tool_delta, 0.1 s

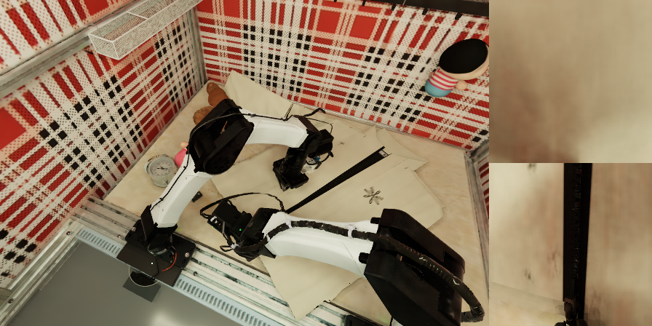R 4 668 248, -5 92 39, 50 36 -79, 9. L 129 678 413, -9 99 -5, 48 0 -88, 7. Camera 700, 0 80 60, 100 0 0

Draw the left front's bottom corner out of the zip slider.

R502498484509498498491 L515499499500509495493
